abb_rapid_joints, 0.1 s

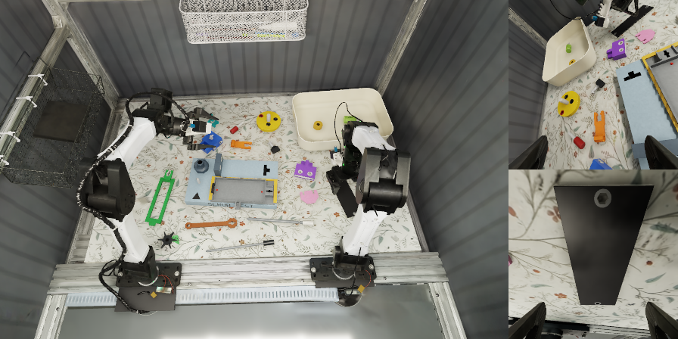R joints -8 106 72 -71 6 -23, 261 -357 51, -27 -6 -96, 26 -96 -2, 93. L joints -9 107 89 -41 58 91, 403 92 204, 11 -88 -46, -85 15 -51, 84. Camera -182 -48 959, 50 1 -86, -3 -100 -3
T_ROB_R: MoveAbsJ [-8.3,105.5,71.7,-70.9,5.8,-22.6], vmax, fine, tool0;
T_ROB_R: g_MoveTo 92.8;
T_ROB_L: MoveAbsJ [-9.4,107.4,88.6,-40.7,58.5,90.7], vmax, fine, tool0;
T_ROB_L: g_MoveTo 83.7;

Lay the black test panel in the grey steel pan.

T_ROB_R: MoveAbsJ [-8.8,106.0,68.6,-65.8,6.0,-23.1], vmax, fine, tool0;
T_ROB_L: g_MoveTo 84.4;
